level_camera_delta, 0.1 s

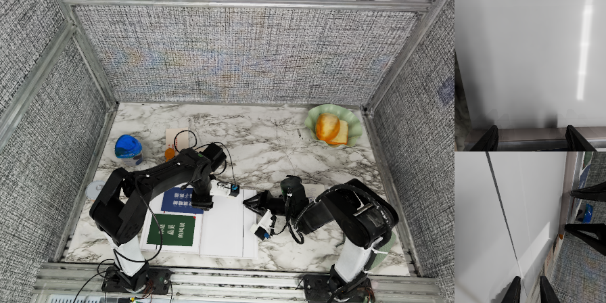R 71 897 383, -86 44 26, -42 -90 12, 18. L -69 879 391, 10 100 -2, -6 -2 -100, 61. Camera 933, 0 83 56, 100 0 0

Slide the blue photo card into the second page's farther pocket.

R504508500497502497502 L488498499500501501501
